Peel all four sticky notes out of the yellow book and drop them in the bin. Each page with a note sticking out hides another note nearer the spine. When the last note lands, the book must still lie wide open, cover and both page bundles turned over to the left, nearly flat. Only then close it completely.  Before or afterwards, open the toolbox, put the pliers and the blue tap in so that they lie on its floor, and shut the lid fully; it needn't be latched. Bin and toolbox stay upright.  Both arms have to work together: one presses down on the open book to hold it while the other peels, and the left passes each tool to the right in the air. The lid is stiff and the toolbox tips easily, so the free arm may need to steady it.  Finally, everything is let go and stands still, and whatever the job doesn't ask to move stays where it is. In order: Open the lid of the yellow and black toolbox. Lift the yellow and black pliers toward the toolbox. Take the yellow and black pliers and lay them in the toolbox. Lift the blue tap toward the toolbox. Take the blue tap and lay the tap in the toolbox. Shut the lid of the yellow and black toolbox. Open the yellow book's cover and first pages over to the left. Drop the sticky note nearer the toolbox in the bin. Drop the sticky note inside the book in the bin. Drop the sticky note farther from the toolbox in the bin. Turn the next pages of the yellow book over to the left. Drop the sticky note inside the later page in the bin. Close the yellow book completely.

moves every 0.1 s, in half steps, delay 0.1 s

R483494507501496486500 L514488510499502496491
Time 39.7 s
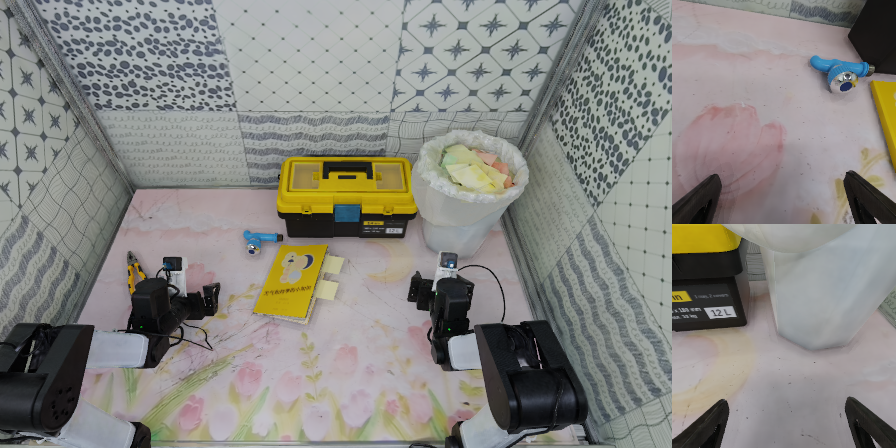C551 R567701375512540591599499487087 L423707372515552584598484493088

R466490513505492471500 L526476520499502492491
R455484521506490456500 L536464532498504490487
R456472528511490451500 L542450541502504487492
R466458537517492448500 L542448539501504486487
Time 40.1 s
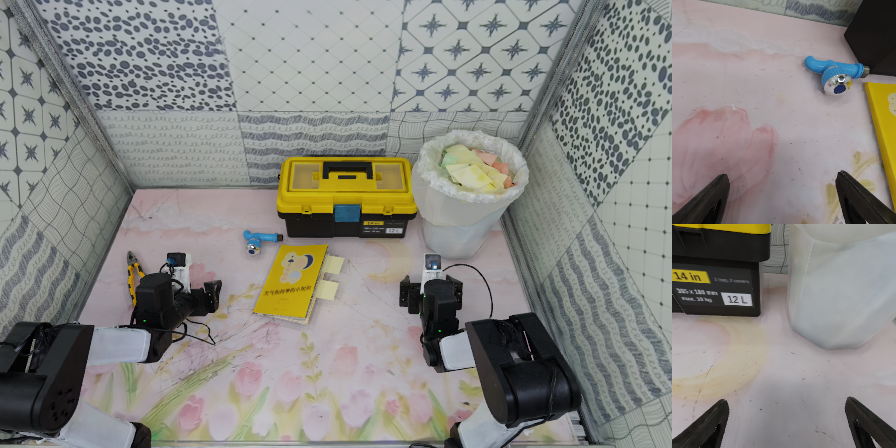C551 R561703376511541591599487495087 L426706374517554583598481492074

R469452538521494447500 L543454535499502484491
R468456536518494446500 L545454532497504484487
R468458534518494446500 L545454532497504484492
R470456536518494446500 L545454532497504484487
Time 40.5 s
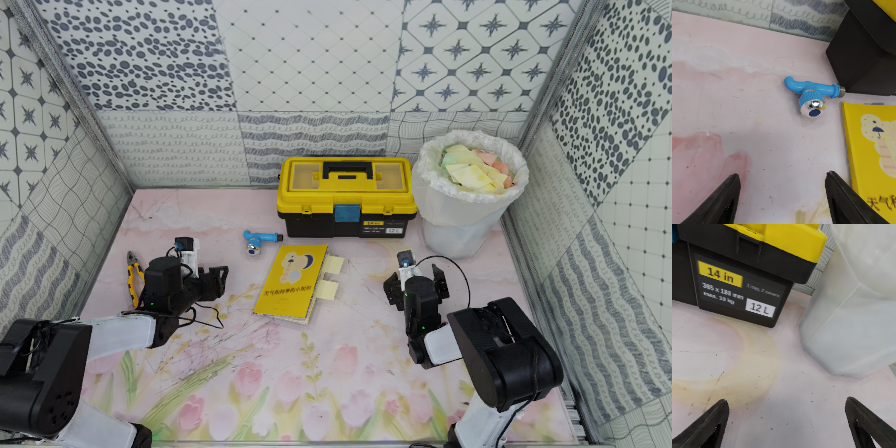C551 R554701380512534593593462502087 L432700380522552582596475490058

R468458536519492448500 L547456532495504485491
R466458535519492448500 L549460532495506483487
R463458533519492448500 L549462532495506483491
R462458534519492448500 L549470532493506483487
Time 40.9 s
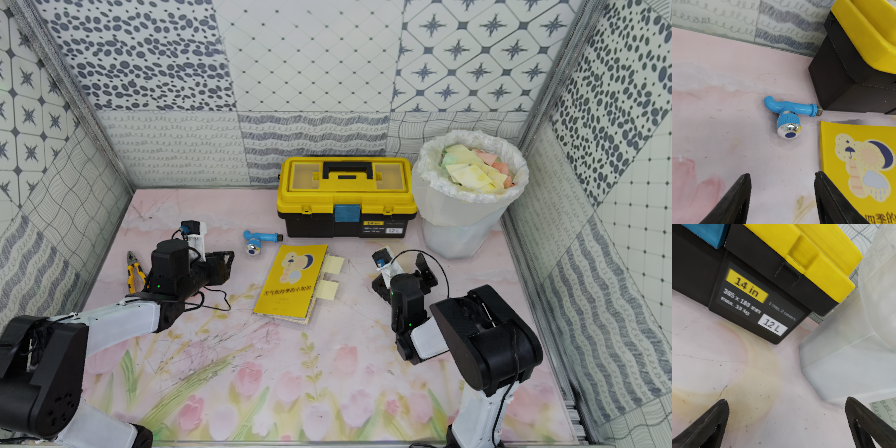C551 R547699384513526596579439506087 L438692385526551582594469488043

R460460534519492448500 L550472529491506485491
R458460534519492448500 L551468531493508485487
R455460533517492448500 L549466532493508483492
R451460532517490448500 L549466532493506483487
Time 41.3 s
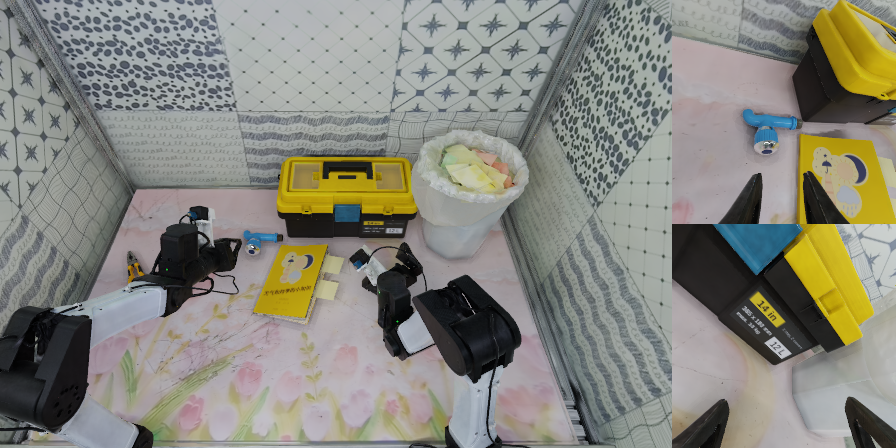C551 R540696388511519598560421508087 L445687390532550580592463487027

R449460530517490448500 L551468531493506483491
R443464531517490448500 L552468529493508485488
R440466529515492448500 L552468529493508485493
R438466528515492450500 L548468530493508485487
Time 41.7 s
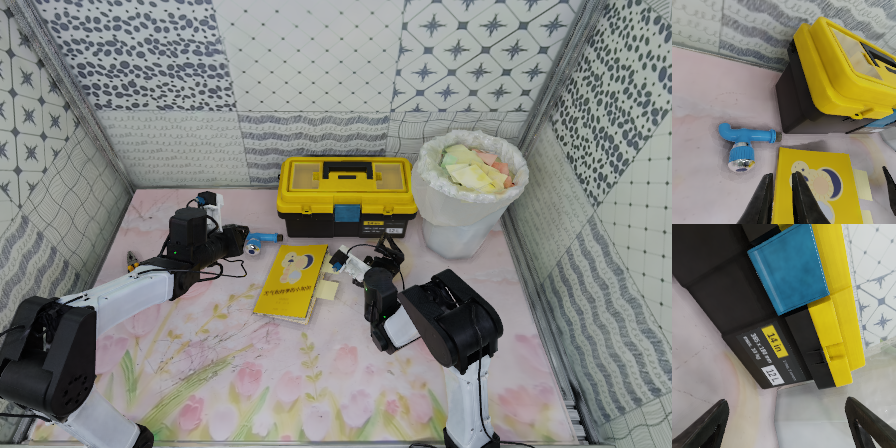C551 R531693393507511599537408508087 L451681395537549579589457486011

R444466525514494455500 L546472526493506485491
R453470521513496463500 L539478521495506487500
R463476517511498470500 L528488511496504491500
R468480514510498476500 L520496507497504494500
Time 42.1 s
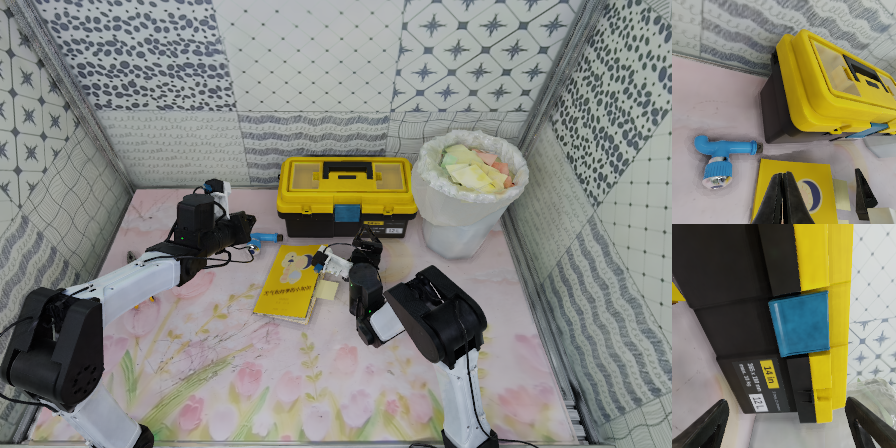C551 R521690396502506600516401506087 L456677399541548577586451485000

R474482511508500480500 L515496503
R478482510507500484500 L513494506
R481484510508500488500 L513492506
R481484510506500491500 L514492508
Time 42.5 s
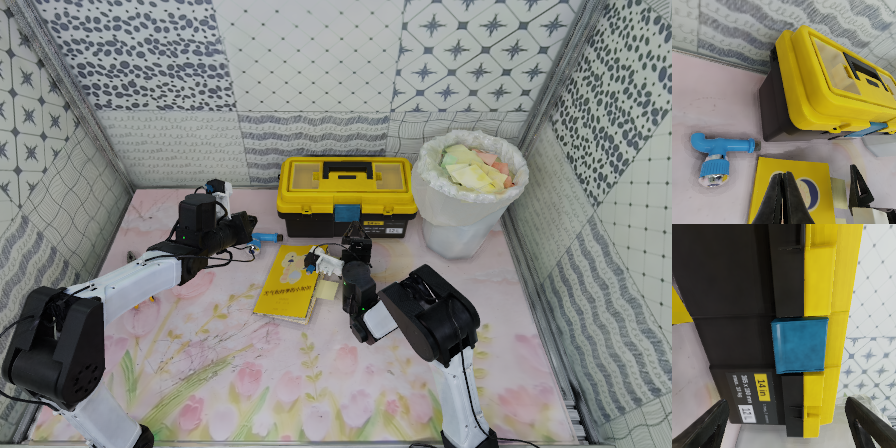C551 R517689398500504600505400504087 L457677399541549577586451485000

R481488510506500491500 L511494506
R479488508506500491500 L507498503
R485490507505502493500
R491492504
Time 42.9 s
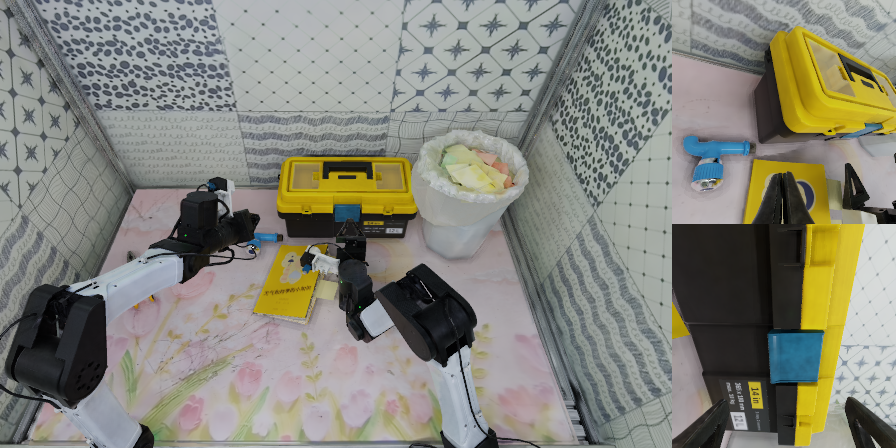C551 R514688399499502600500400502087 L458677400543549576585450484000

R496492503
R499494504
R499494504
R497494505
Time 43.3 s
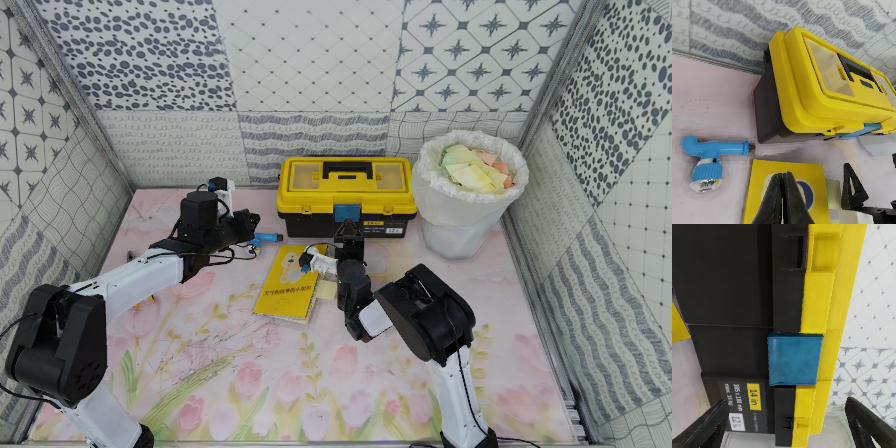C551 R514688399499502600498400502087 L459676400543548576585450484000

R496494503
R498496500
hold
R502496500
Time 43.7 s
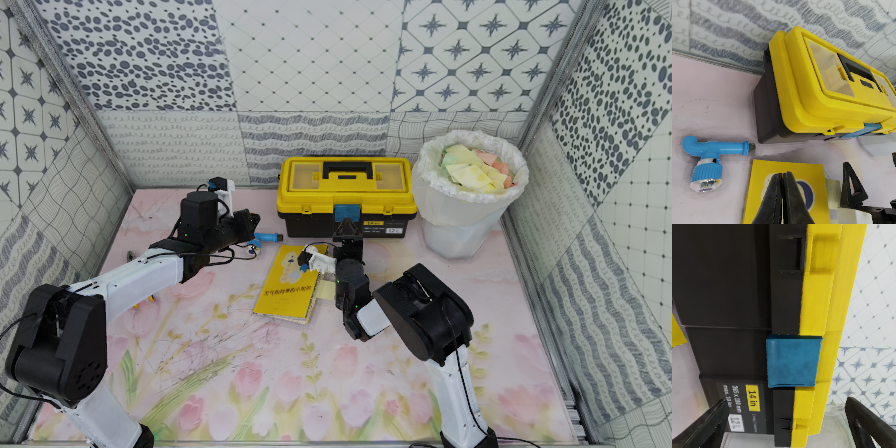C551 R513688399500501600498400501087 L459677400543548576585450484000

R500496500
hold
hold
hold
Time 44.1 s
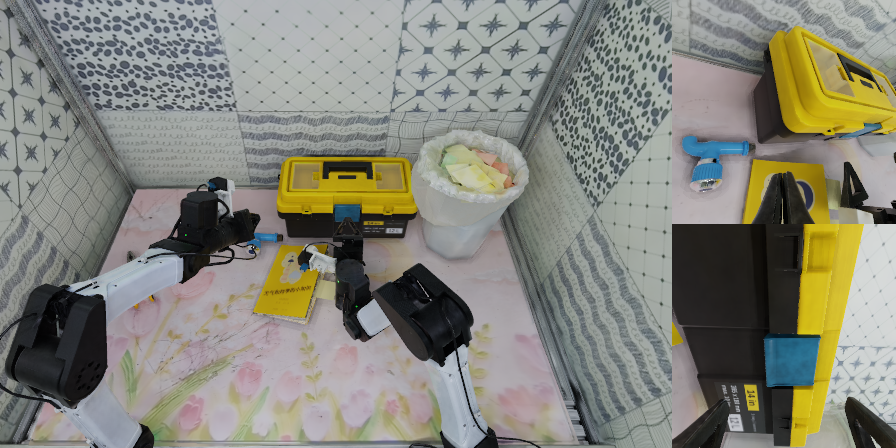C551 R513687399501501600499400501087 L459677400543548576585450484000

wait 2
R502498522502500500500
R505496540504500501500
R507494550
R513496546504500499500
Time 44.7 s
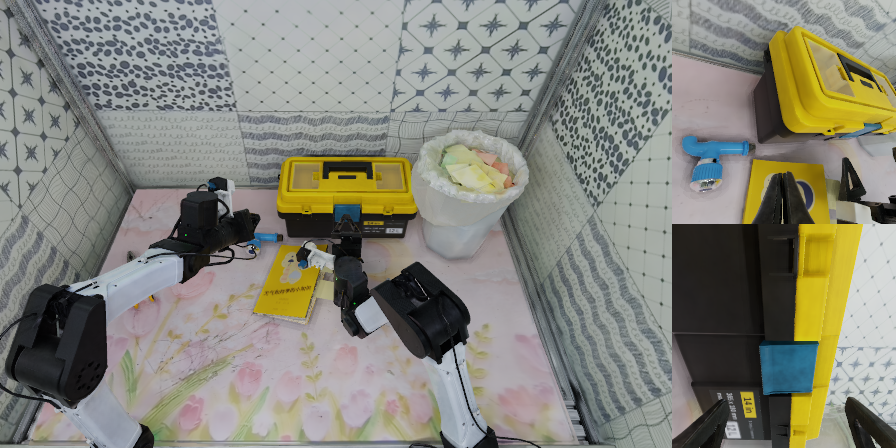C551 R513687402501499600500400499087 L459677400543548576585450484000

R511500535
R501504528
R498506523497496496500
R498504523497496496500
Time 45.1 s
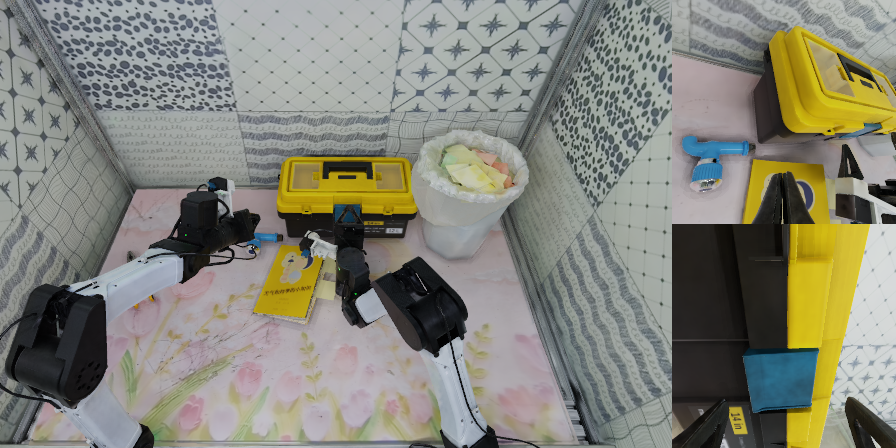C551 R514685408503496600501400496087 L459677400543548576585450484000

R500506522495496497500
R502510522495496495500
R502512522493496495500
R501514518493498495500
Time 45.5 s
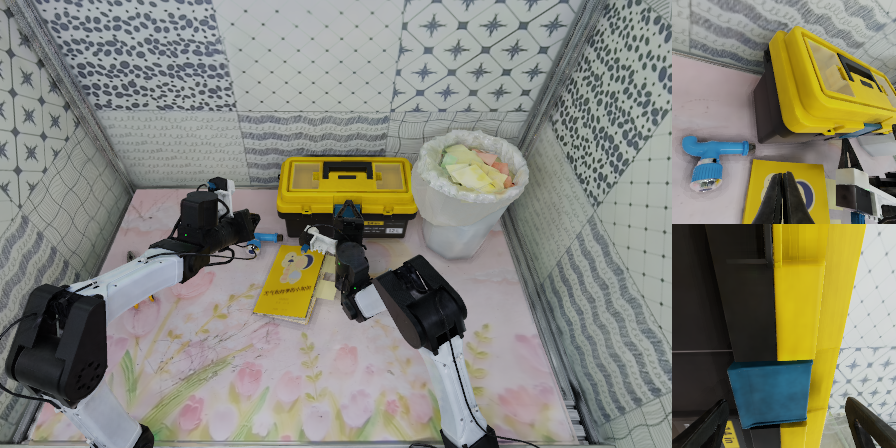C551 R514684411502494600501400494087 L459677400543548576585450484000

R501516514493498495500
R501516508493498495500
R503516506493498495500
R503514506493498497500
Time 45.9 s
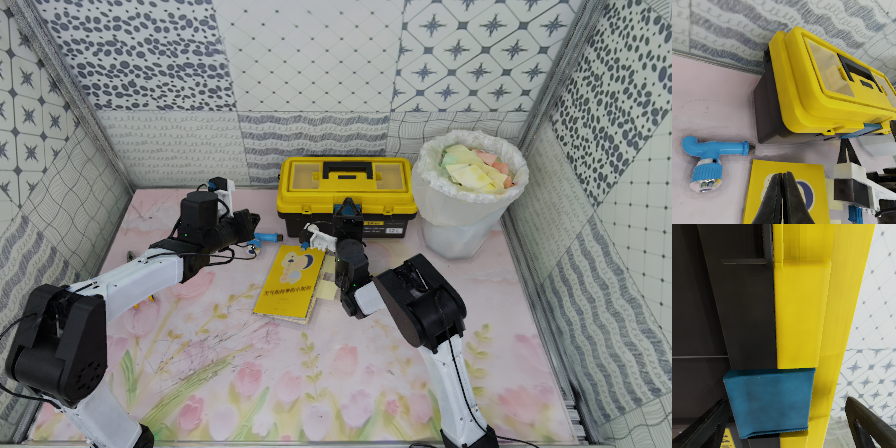C551 R514684412502495600501400495087 L459676400543548576585449484000

R503514506495498497500
R503512504
R500508502
R498504502
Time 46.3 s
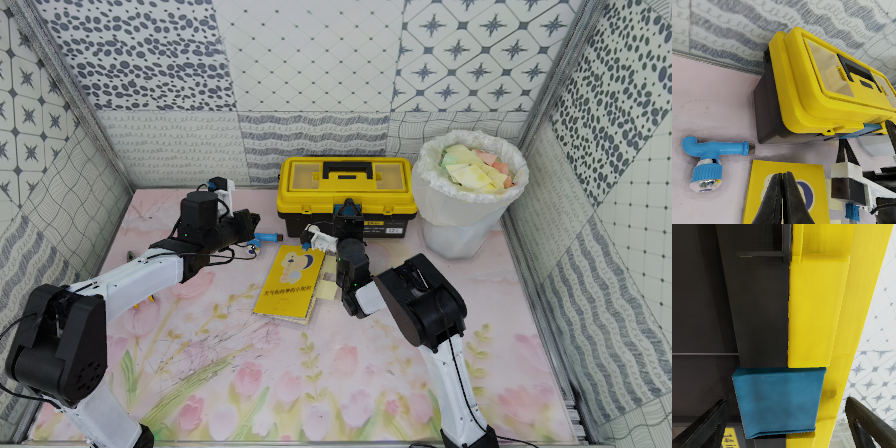C551 R514685412502497600499400497087 L459676400543548576585449484000

hold
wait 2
R500484500
R502470500
R502462500
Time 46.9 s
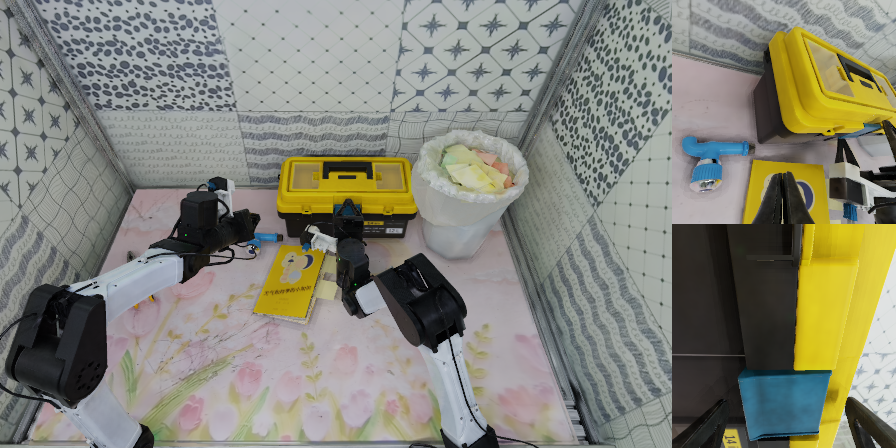C551 R514686413501498600499400498087 L459676400543548576585449484000

R502448500
R502442500
R502438500507500505500
R502442500509500504500
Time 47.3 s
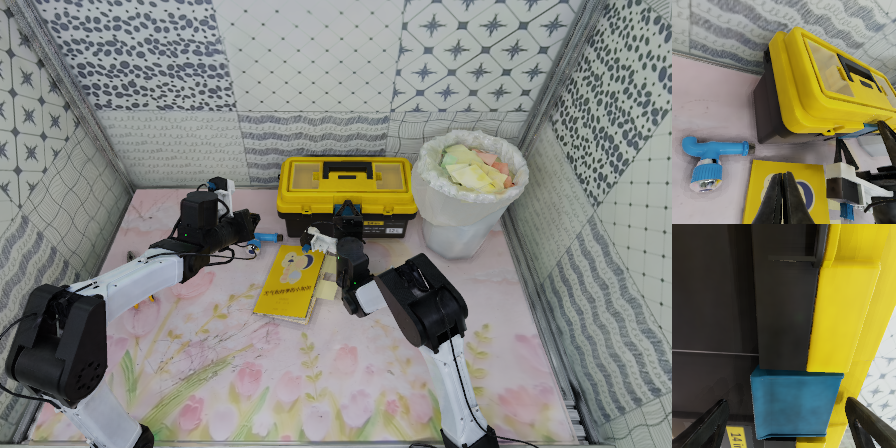C551 R514687413501501600497400501087 L459676400543548576585449484000

R502448498509500504500
R502450498509500504500
R504450497509500504500
R502454498507500505500
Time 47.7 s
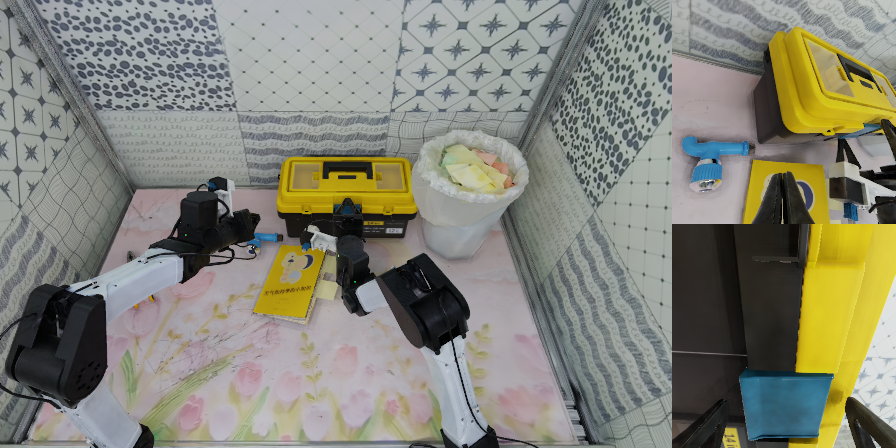C551 R514685413501501600497400501087 L459676400543548576585449484000

R502468500505500505500
R502484500
R502484500505500503500
R502484500505500503500
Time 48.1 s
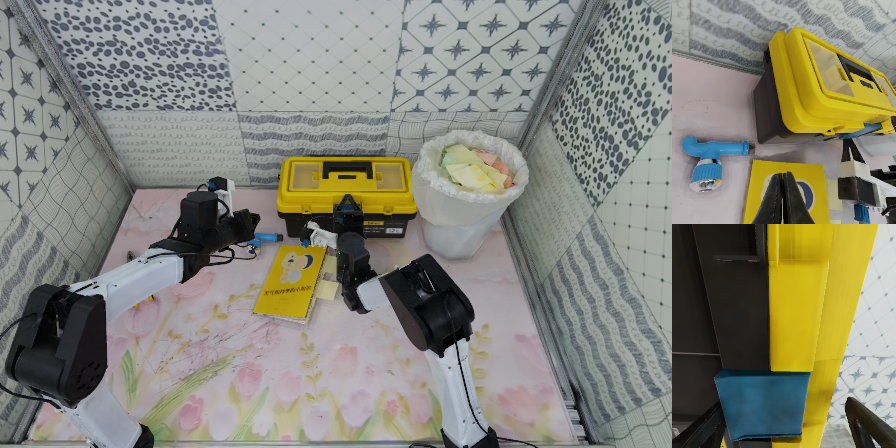C551 R514682413500500600497400500087 L459676400543548576585449484000

R502484500505500503500
R502484500505500503500
R502484500505500503500
R502484500505502503500
R502484500505502503500
R502484500505502503500
R500486500505500503500
R500488500505500503500
R500490500
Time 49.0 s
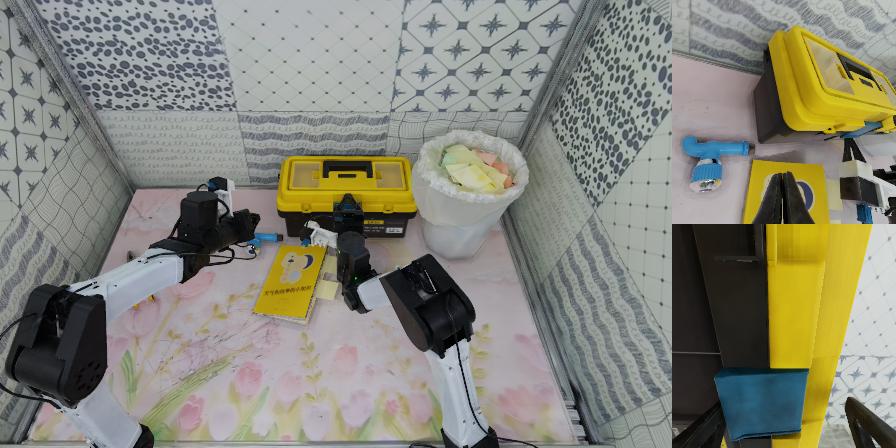C551 R514681413500500600498400500087 L459676400543548576585449484000

R500494500
R500494500
R500494500
hold
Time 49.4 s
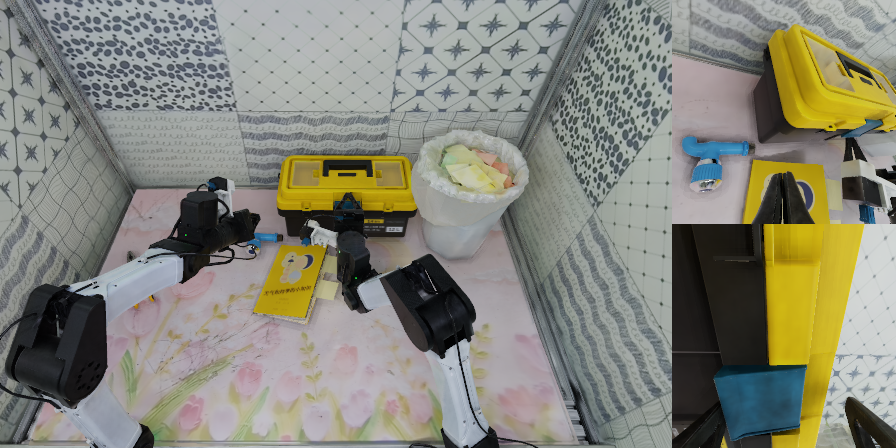C551 R514680413500499600498400499087 L459676400543548576585449484000

hold
hold
R498504500
R498506500
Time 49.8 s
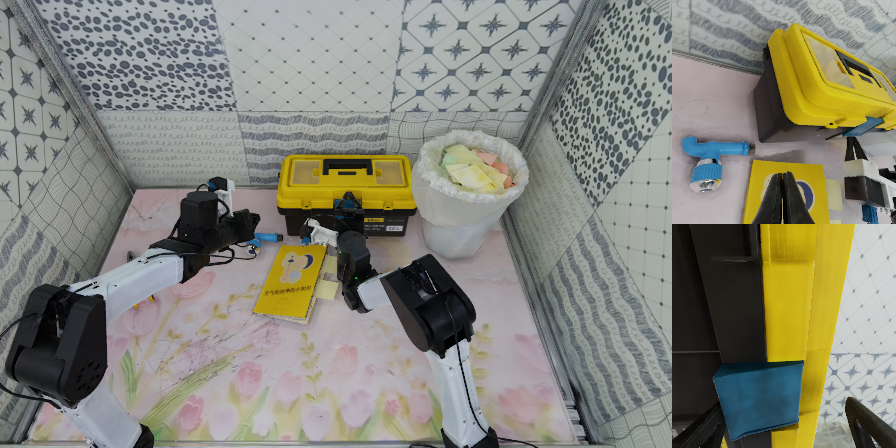C551 R514680413500497600499400497087 L459676400543548576585449484000

R500504500
R500504500
R499502496 L505496505
R499500494 L510494508
R499498484 L515492514
R497498474 L517494513498502500500
R500498467 L518498511
R502500467 L518502509494504501500
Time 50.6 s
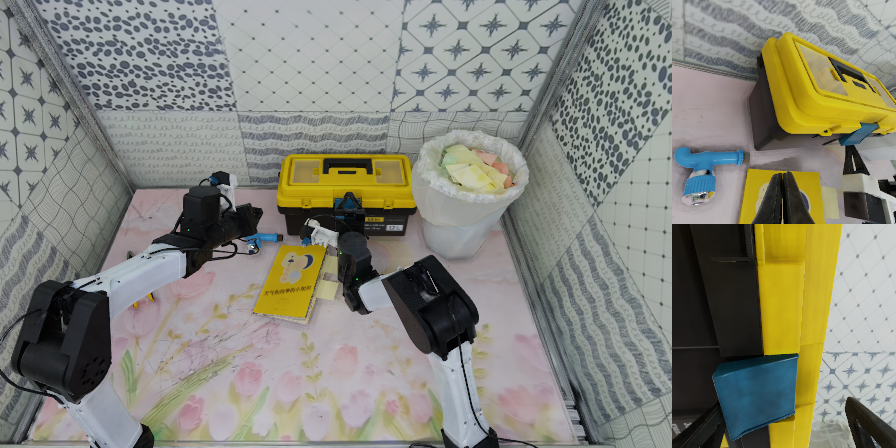C551 R514678411500497600500400497087 L460674403544546577584449482000

R502496469498502498489 L518504507494504501500
R501496471497502496489 L520504507494504501500
R500504480495502497476 L514506499494502501500
R499520486493502493482 L509508496494502501500
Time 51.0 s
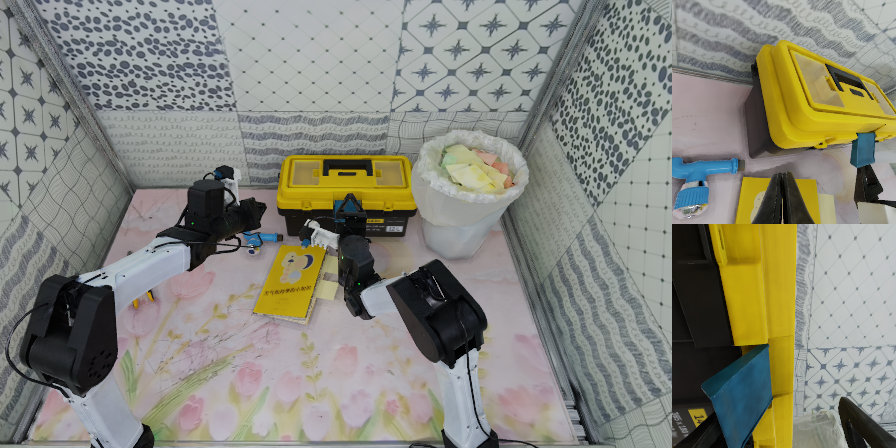C551 R514673407500493600502400493073 L462673406545546577584449481000

R499540492488502492490 L505510493494502501500
R497532494491502494500 L503510493
R497530494491502494500 L503508493
R497530494491502494500 L503508495
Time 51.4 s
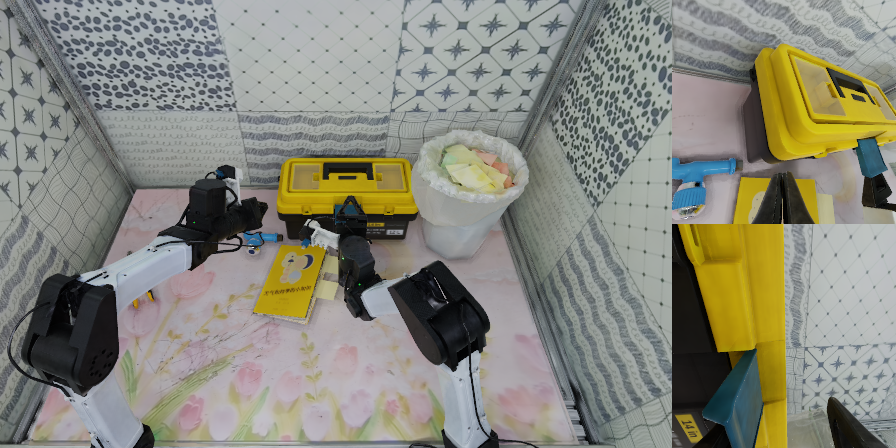C551 R515672406500494600502400494060 L463673406545547576584449482000

R498530498491502494482 L503508495
R498528502493500493482 L504506497
R498520502495500495473 L504504497
R496512503497500496482
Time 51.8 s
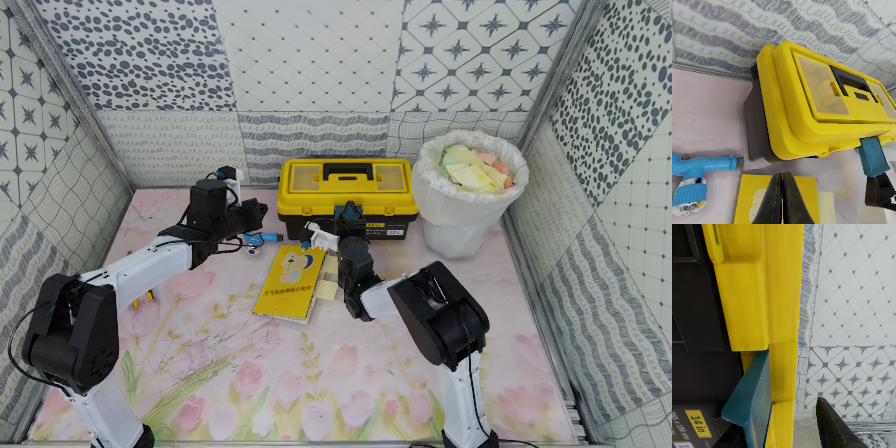C551 R515675406501497600500400497039 L463674405545548575584449482000

R496510503500500498465
R496506503502500500473
R498500502502500500490
R498500502502500500495
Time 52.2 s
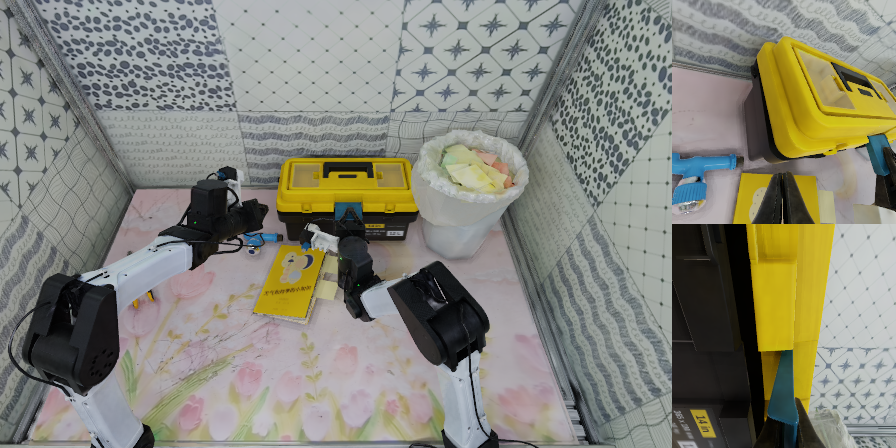C551 R515676406501499600499400499006 L463674405545548575584449482000

R498500502502500500494
R498500502502500500494
R498490509500500498494
R498480513495500497494
R497462519495500495494
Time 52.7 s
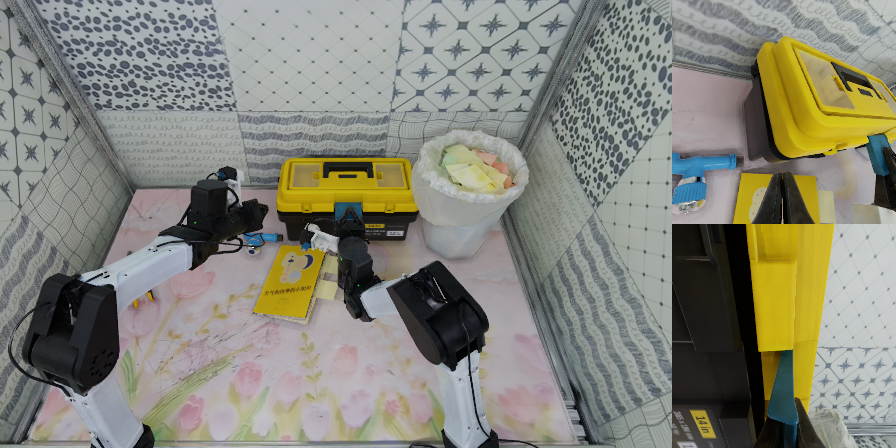C551 R515676406501498600499400498006 L463674405545548575584449482000

R499446525495500495494
R500432531495498495494
R500422531495496495494
R500422524497496494494
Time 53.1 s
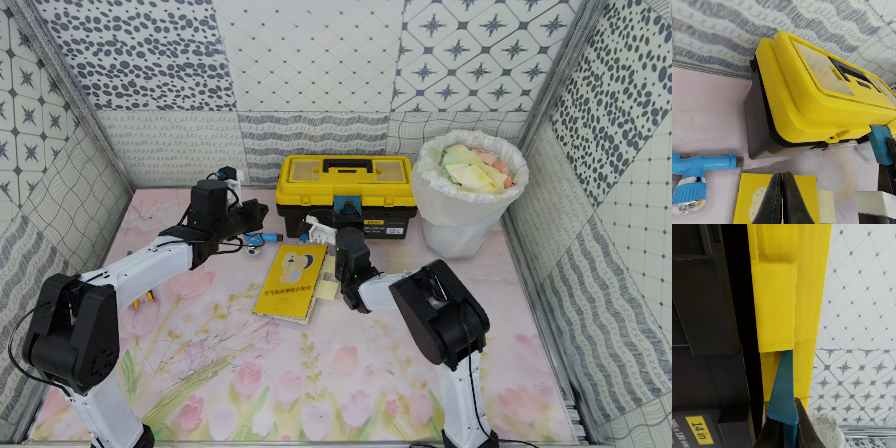C551 R514673410503500600499400500006 L463674405545548575584449482000

R499420518501496496494
R501418514504496497494
R501414514507496497494
R502412512508496499494
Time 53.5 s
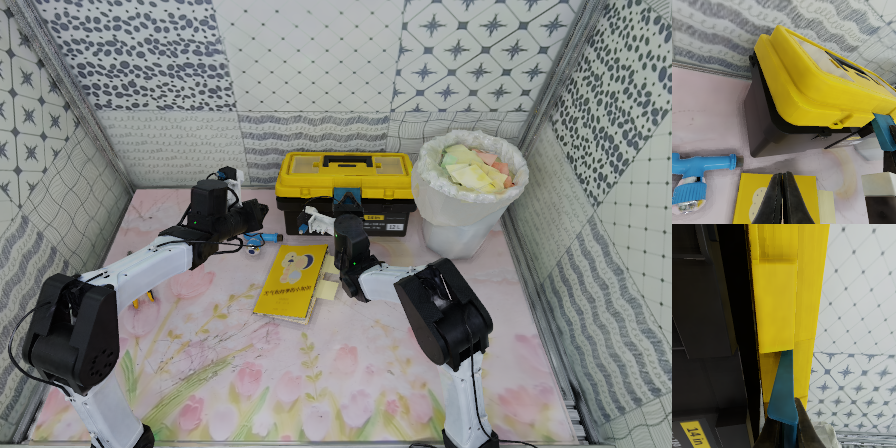C551 R514670413503503600499400503006 L463674405545548575584449482000

R501412508510496498494
R501412506510496498494
R501410506512494500494
R501406506512494500494
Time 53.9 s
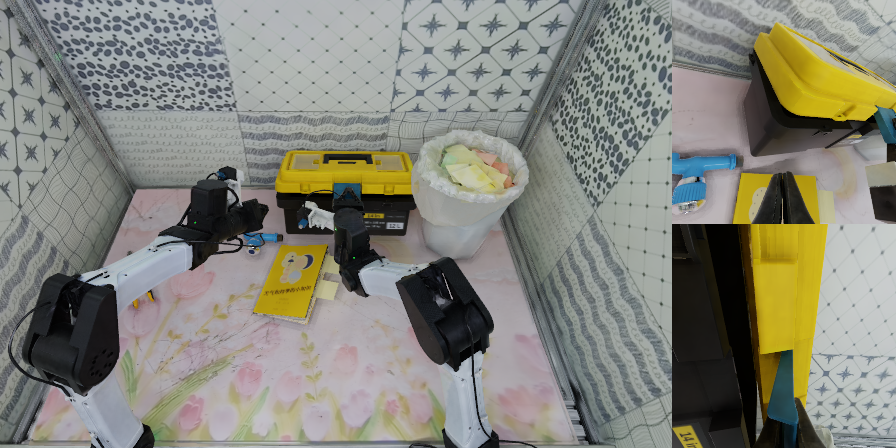C551 R514668415503504600499400504006 L463674405545548575584449482000

R501406506514494499494
R500410502514496499494
R500414500514496499494
R500416498512496500494
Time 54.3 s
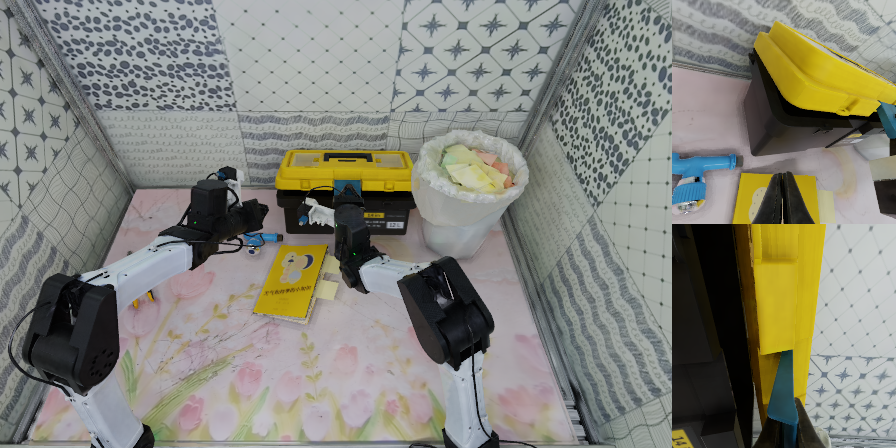C551 R514667416503504600499400504006 L463674405545548575584449482000

R502416498512496500494
R502416498512496500494
R502420498514496499494
R501434496513496502494
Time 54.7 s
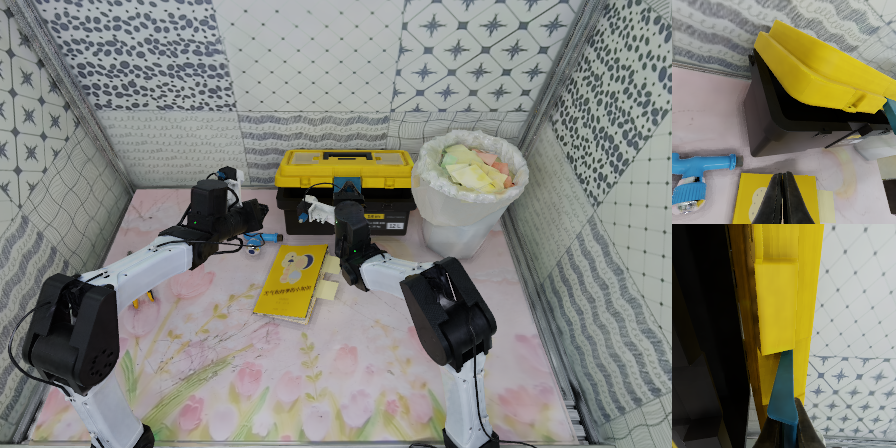C551 R514663416502503600499400503006 L463674405545548575584449482000

R500458498508498500494
R500484500
hold
R498506500
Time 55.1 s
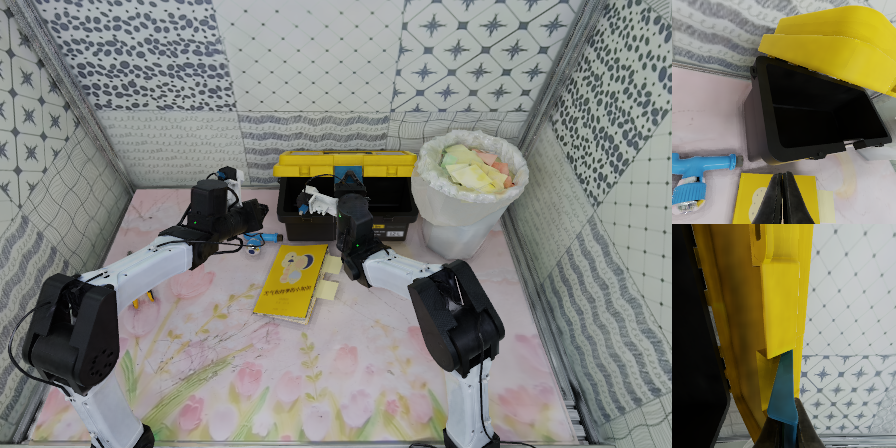C551 R514656416501498600499400498006 L463674405545548575584449482000

R498506500
R498506500
R498506500
R498506500
R498506500
R498506500
R498506500
R500506502
R500506502 L519504523
R500506502 L537508546
R498506500 L553512563
R500506500 L537542548
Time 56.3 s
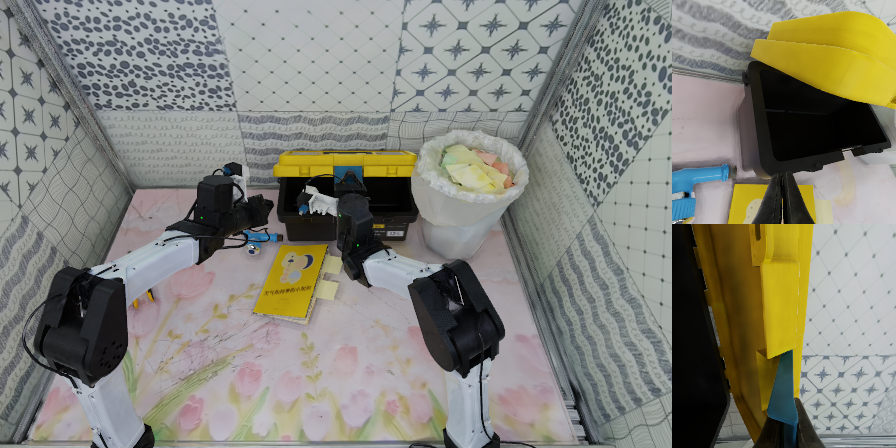C551 R514656416501498600499400498006 L468674410547547575584449480000

R500506500 L518568529496494503500
R500506500 L501576516496494503500
R500502510498500500494 L493572507495494505500
R501498518494500499494 L491568496491494506500
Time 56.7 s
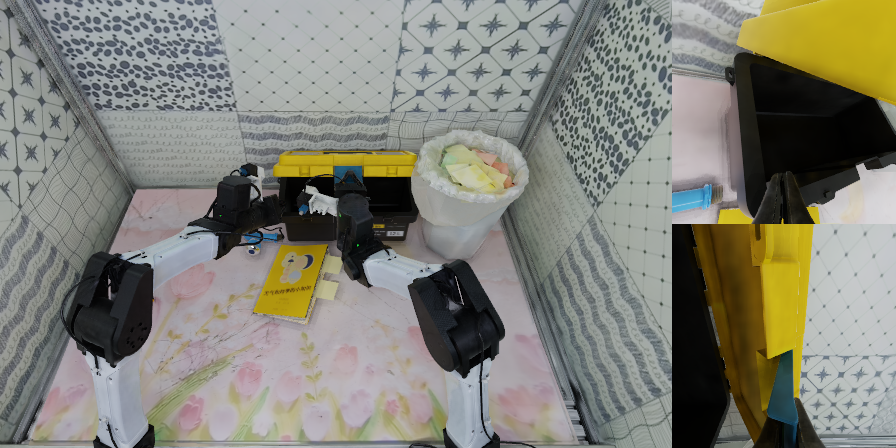C551 R514656416501498600499400498006 L473682415547548574583449481000

R501490526493498497494 L488548492491496506500
R500488533491498498494 L488546488491496506500
R501486549491500498494 L488546488489496506500
R499484561489500498494 L488546488489496506500
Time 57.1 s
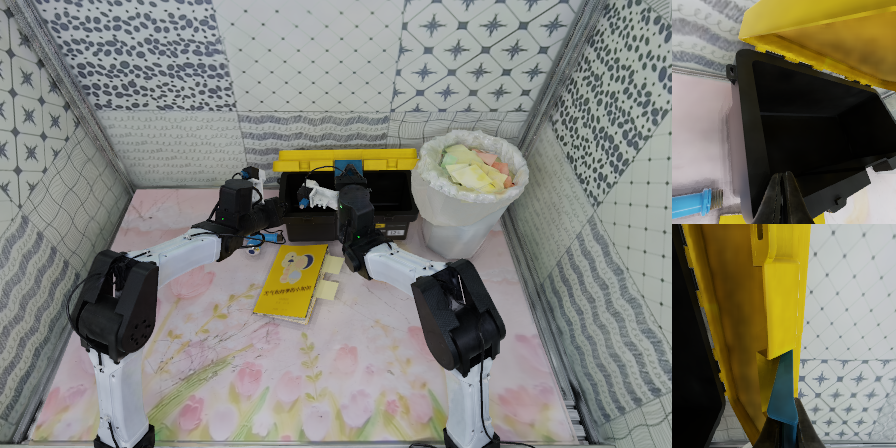C551 R514652419500500600498400500006 L473684416547547575583448480000

R501484573489502498494 L488544488489496506500
R502492575487502498494 L488544488489496506500
R502500577487502498494 L488544488487496507500
R504506577488502500494 L489544486487496507500
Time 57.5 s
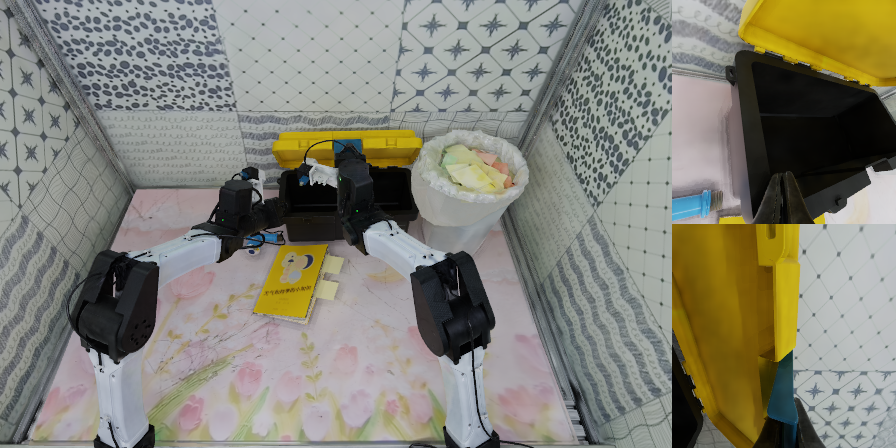C551 R514645430499500600498400500006 L473684416547546575583448480000

R504514575488502500494 L489544486485496507500
R505520572488502500494 L489542486485496507500
R507520570488504502494 L490542488485498507500
R508520566490504502494 L490540488487498507500
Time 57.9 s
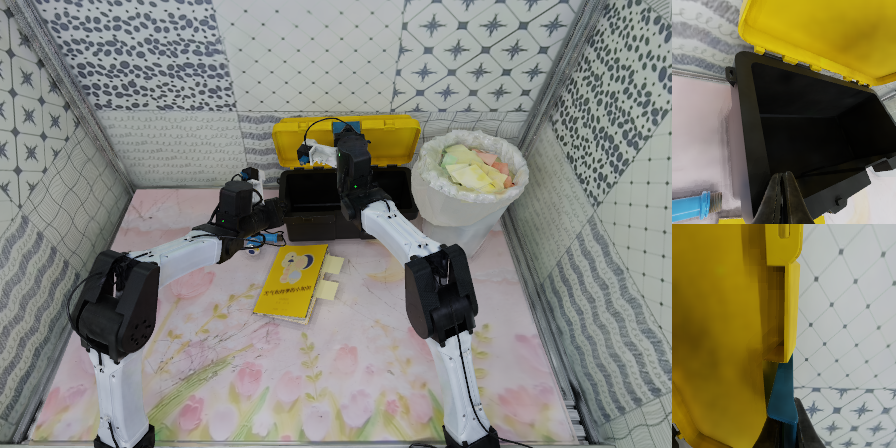C551 R513642442498501600498400501006 L473684416546545576583448480000

R508522545493504503494 L492540487487500507500
R511520524495506505494 L493540485487500507500
R511524506495506505494 L493538485487500507500
R512528500495506505494 L493540485485500507500
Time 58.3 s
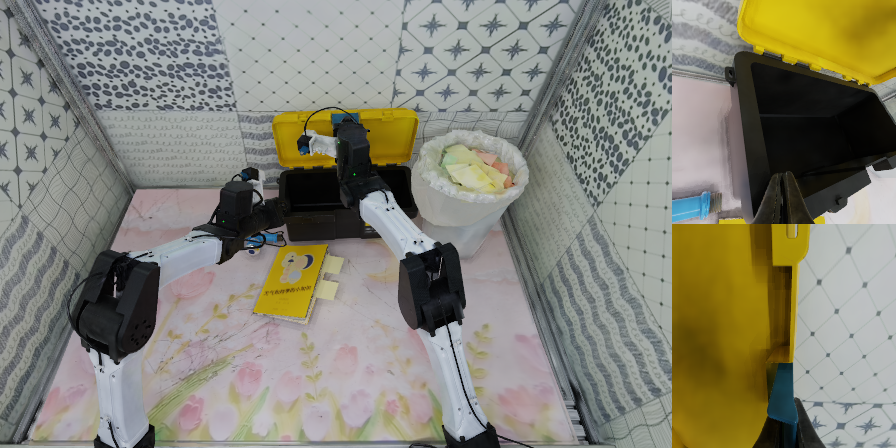C551 R513641448498501600497400501006 L473684416546545577583448480000

R510528500495506505494 L493538485485500507500
R512528500495506505494 L493538485487500507500
R510528500494506503540 L493538485485500507500
R510528500494506503540 L493538485485500507500
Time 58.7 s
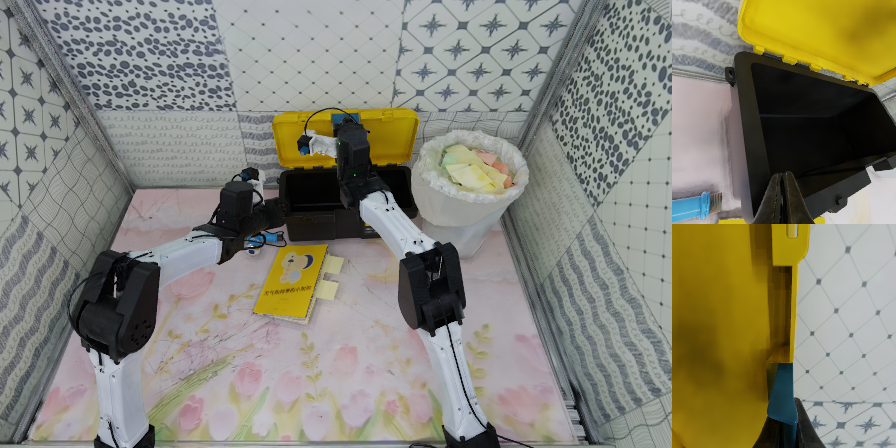C551 R513641448498500600498400500011 L473684416546545577583448480000

R510534500491506504540 L493540485485500507500
R508556500480506502518 L493540485485500507500
R507566503478506500511 L493540485485500507500
R505568503477504498500 L493540485485500507500
